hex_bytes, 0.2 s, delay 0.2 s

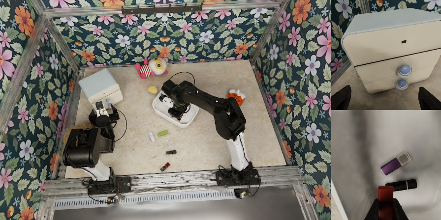R 53 933 488, -4 100 3, 60 0 80, 16. L -340 893 503, -34 23 91, 94 8 33, 92. Camera 994, -1 87 49, 100 1 0

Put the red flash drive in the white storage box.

7D582D88F81B80177BFFF800800800800800800000
